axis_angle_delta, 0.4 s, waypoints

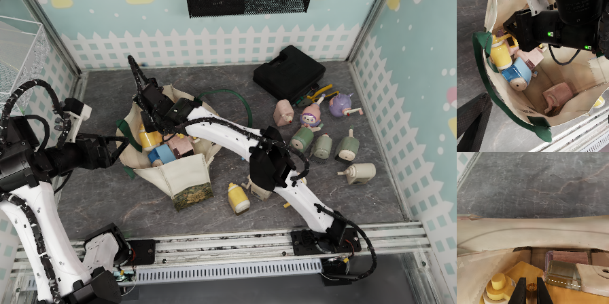R 387 202 143, 58 41 -71, 40 -90 -20, 9. L 205 257 303, 65 -56 -52, -38 -83 42, 94. Camera -158 1 873, 49 -3 -87, -6 -100 0

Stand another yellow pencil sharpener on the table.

right position: -2.8 -2.9 5.0; rotation: -0.12 0.88 0.46 2.7; gripper: 0.0
left position: -0.1 -0.2 0.1; rotation: 0.31 -0.52 -0.80 0.5; gripper: 9.5
